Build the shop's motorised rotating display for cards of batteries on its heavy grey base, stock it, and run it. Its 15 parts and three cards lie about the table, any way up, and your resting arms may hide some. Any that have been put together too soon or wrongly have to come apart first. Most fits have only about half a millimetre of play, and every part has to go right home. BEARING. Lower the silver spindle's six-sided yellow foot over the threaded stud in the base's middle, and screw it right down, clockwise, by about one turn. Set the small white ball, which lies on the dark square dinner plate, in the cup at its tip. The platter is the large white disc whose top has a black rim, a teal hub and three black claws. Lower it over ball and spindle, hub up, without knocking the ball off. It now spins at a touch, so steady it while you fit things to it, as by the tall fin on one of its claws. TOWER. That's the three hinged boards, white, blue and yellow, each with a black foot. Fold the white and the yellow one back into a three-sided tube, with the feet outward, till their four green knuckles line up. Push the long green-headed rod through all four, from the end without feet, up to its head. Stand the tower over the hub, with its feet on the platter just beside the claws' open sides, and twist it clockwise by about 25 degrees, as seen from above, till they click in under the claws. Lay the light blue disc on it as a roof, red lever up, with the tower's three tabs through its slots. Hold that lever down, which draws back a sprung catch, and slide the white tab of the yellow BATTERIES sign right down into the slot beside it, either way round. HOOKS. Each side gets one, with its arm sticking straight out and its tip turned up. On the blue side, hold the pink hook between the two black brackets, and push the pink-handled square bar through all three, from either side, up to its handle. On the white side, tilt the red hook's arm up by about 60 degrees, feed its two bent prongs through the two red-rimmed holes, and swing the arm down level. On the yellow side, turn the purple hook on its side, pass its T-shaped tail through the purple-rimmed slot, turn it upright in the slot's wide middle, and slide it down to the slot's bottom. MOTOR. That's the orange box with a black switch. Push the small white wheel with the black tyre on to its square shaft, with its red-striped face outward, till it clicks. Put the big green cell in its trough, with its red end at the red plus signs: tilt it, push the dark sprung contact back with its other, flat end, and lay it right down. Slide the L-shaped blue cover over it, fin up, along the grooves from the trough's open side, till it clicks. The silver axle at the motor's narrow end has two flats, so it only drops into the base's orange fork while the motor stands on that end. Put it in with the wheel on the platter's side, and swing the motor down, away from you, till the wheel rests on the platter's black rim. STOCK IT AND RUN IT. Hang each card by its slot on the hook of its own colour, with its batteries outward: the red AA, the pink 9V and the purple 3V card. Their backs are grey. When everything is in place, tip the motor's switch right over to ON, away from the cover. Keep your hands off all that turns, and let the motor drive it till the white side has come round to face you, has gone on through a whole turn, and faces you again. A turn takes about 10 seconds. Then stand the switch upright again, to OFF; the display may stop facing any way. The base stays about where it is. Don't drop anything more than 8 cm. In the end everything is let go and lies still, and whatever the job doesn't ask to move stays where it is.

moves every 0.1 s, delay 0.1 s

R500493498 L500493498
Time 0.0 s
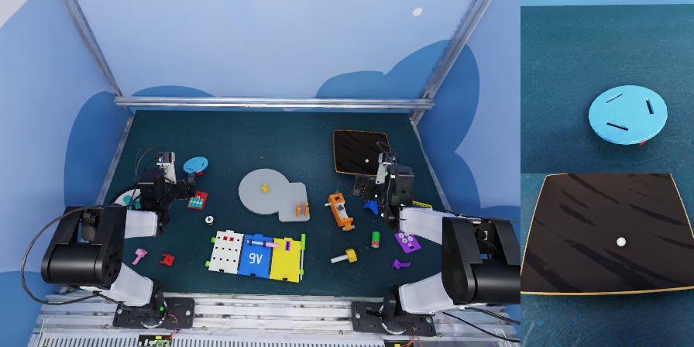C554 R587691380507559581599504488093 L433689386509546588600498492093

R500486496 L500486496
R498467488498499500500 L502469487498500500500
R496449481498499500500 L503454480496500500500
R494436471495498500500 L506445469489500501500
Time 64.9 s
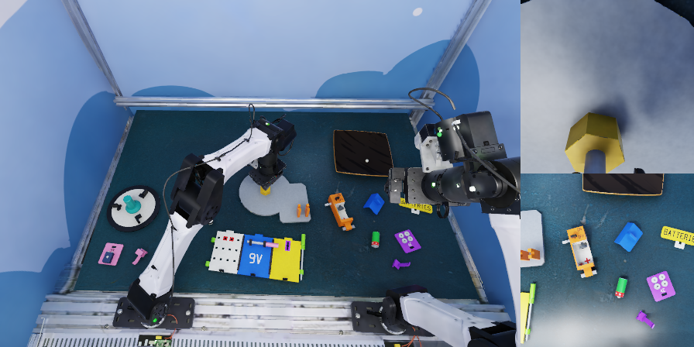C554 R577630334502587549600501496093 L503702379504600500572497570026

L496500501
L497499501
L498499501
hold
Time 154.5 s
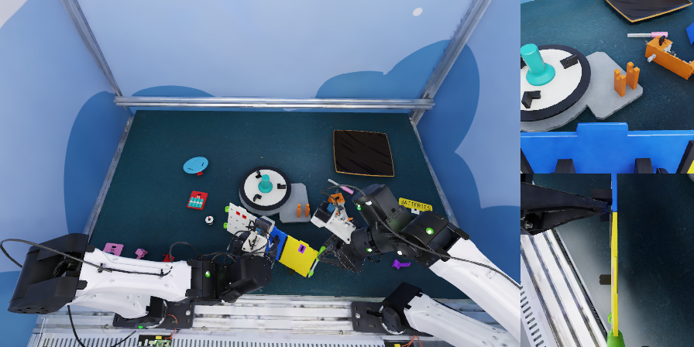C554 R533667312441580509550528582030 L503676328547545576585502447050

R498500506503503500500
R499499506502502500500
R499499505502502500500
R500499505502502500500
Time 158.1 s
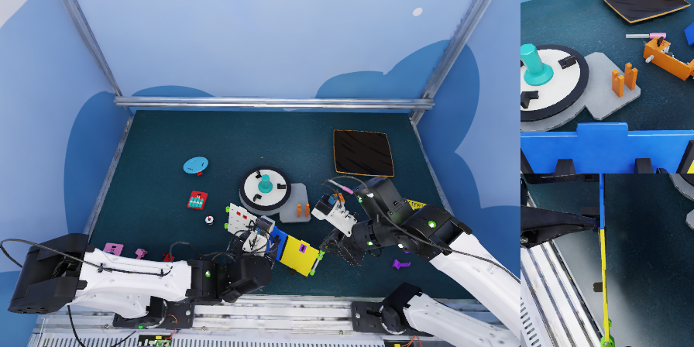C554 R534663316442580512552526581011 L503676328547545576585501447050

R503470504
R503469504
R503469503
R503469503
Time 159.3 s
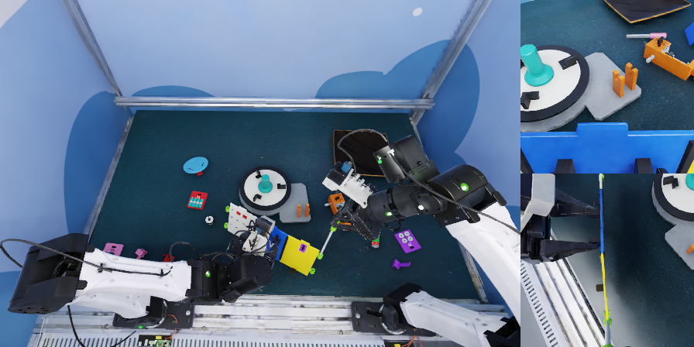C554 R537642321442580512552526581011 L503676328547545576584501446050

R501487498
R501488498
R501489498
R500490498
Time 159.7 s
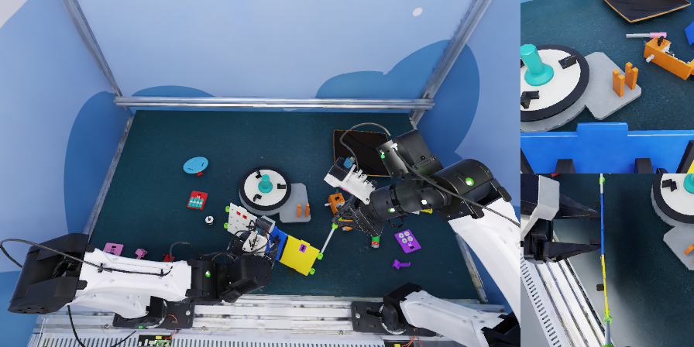C554 R537640321442580512552526581011 L503676328547545576584502446050

R500492498
R500493498
R500494498
R499493499
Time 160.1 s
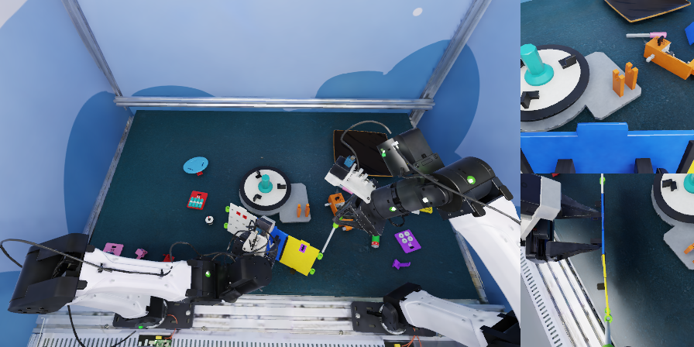C554 R537639321442580512552526581011 L503676328547545576584502446050

R499493499
R499494499
R500497499
hold
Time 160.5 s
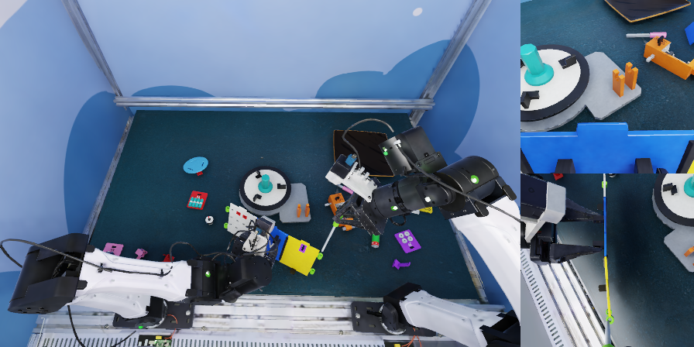C554 R537638321441580512551526582011 L503676328547545576584502446050

hold
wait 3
R495499499
R491498498
R484500498
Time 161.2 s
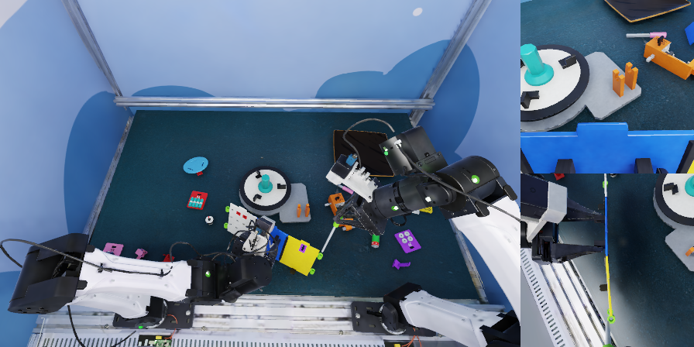C554 R537637321440580511551527582011 L503676328547545576584502446050

R480503499502501500490
R484513503503503499490
R489522507503505499490
R500527516502506498490
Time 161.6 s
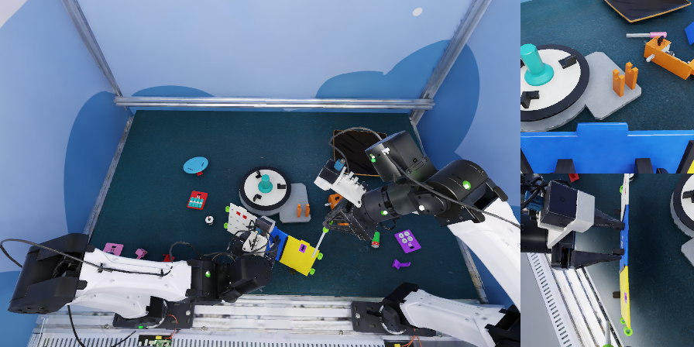C554 R531638318439579508548528583011 L503676328547545576584502446050

R506523525503505499490
R507517535504504500490
R506516540503501500490
R498514541503498500490
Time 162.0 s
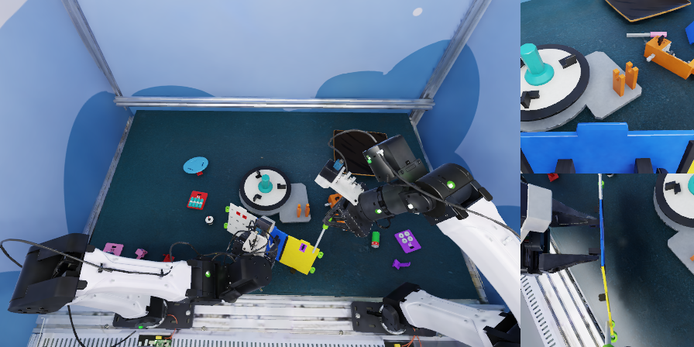C554 R533645324441580512554528580011 L503676328547545576584502446050

R493512542504497501490
R483506539505496501490
R477500538506496502490
R480497528507497502490
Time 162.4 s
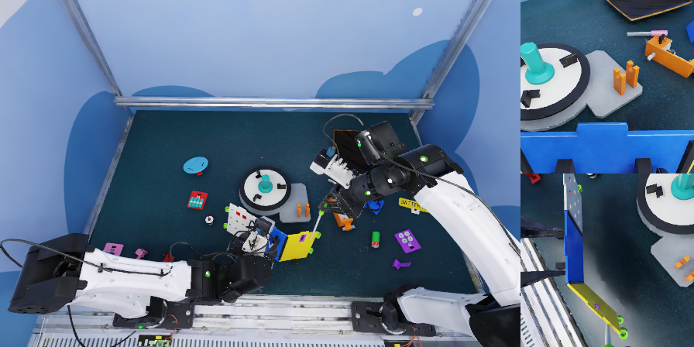C554 R532650336442581509554529579011 L503676328547545576584502446050

R479497523506498502490
R479496518506499502490
R479496518505500502490
R481498517504501501490
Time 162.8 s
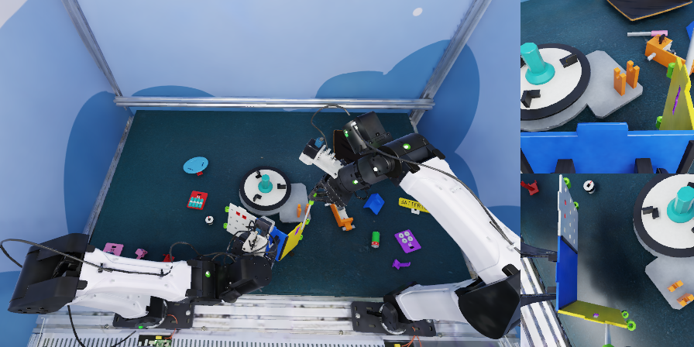C554 R527650342441580510551528582011 L503676328547545576584502447050

R483497514504502501490
R487497512503502500490
R488497510503502500490
R488498510503502500490
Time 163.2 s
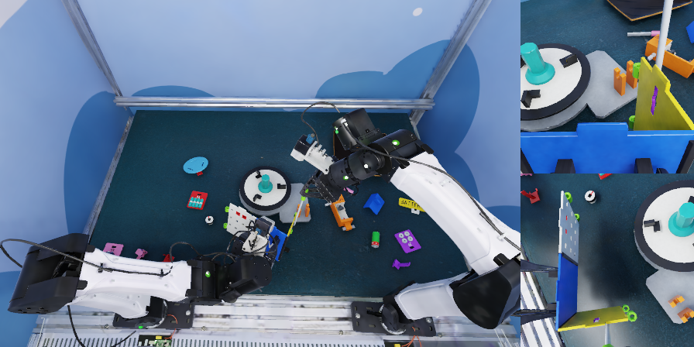C554 R523649344440580510550528582011 L503676328547545576584502447050

R489499509503502500490
R489499508503502500490
R489499508503502500490
R490499508503501500490
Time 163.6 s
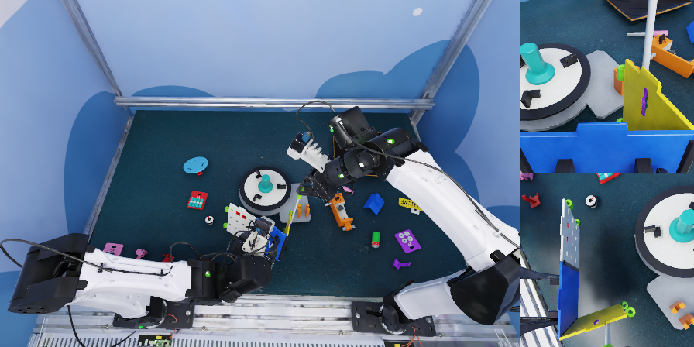C554 R521649345440579510550527582011 L503676328547545576584502447050

R491499508503502500490
R492499508
R493499507503502500490
R495499507
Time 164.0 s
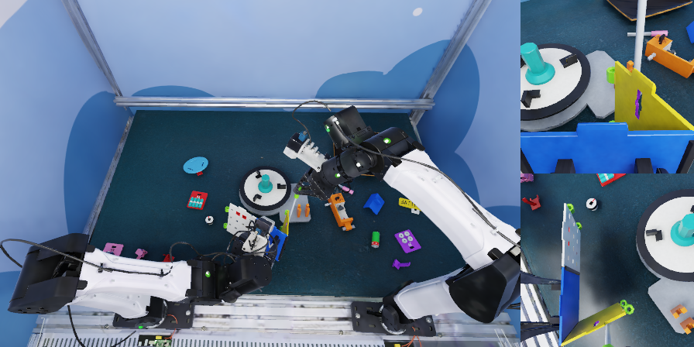C554 R519649345440579510550527582011 L503676328547545576584502447050

R495499507
R496499507
R496499507
R496500507
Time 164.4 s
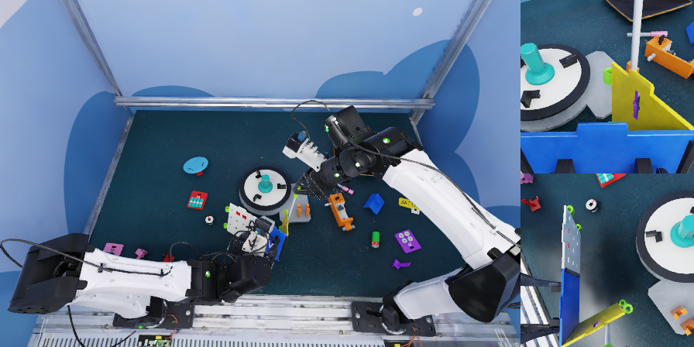C554 R519649346440579511551527582011 L503676328547545576584502447050

R497499505
R499499504
R499499502
hold
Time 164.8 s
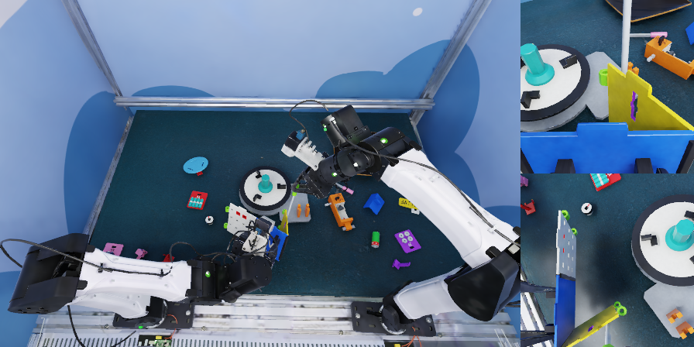C554 R518649347441580513552525582011 L503676328547545576585502447050

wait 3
R502499501
R505499502499500501490
R508496503
R509493503499500502490
R510487502
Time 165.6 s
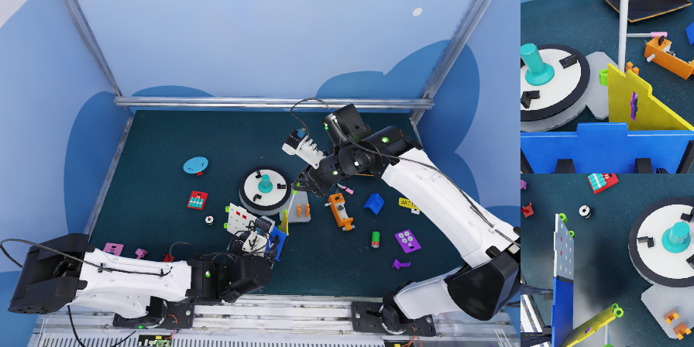C554 R519648348440579515553525581011 L503676328547545576584502447050

R511484499497499501490
R508482497496498500490
R506483495495498499490
R496490493494497498490
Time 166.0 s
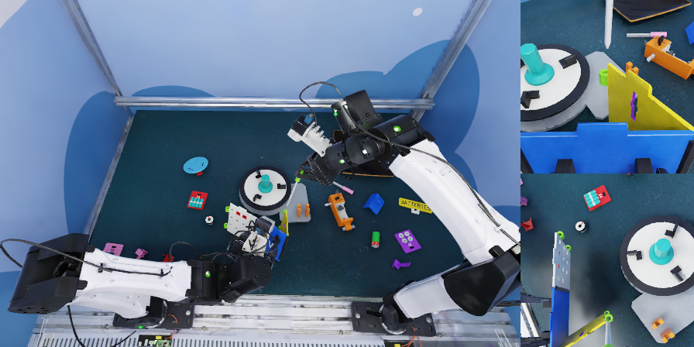C554 R520640352438576519553523582011 L503676328547545576584502446050

R487495492493497497490
R476501492493498497490
R468503493493499497490
R466504493493501496490
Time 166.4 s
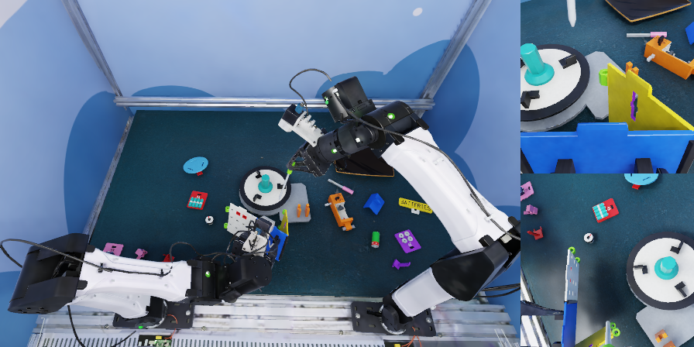C554 R513635353436576516549524584011 L503676328547545576584502446050

R466503496495502496490
R478504497496503496490
R478504496496504496490
R475503496497504496490
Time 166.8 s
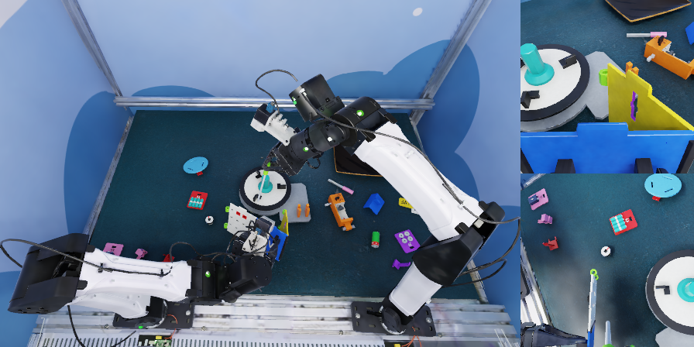C554 R500634352436576513548526584011 L503676328547545576584502446050

R475503496497503496490
R473507494497503496490
R473509496496504495490
R477515495497504495490
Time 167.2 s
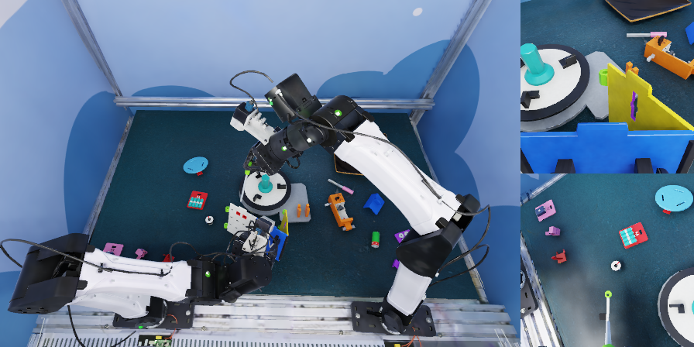C554 R488632351436575513548526584011 L503676328547545576584502446050

R483522494497504495490
R496531496497504495490
R502535499498504496490
R511531509499503497490
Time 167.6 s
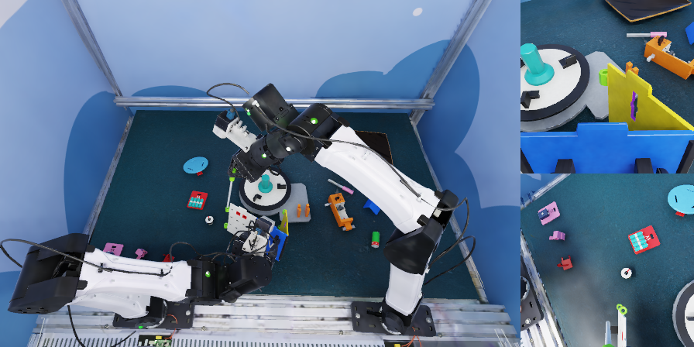C554 R481639350438577511549527583011 L503676328547545576584502446050

R518517516501503499490
R526504523503502501490
R534502526503501501490
R541503520
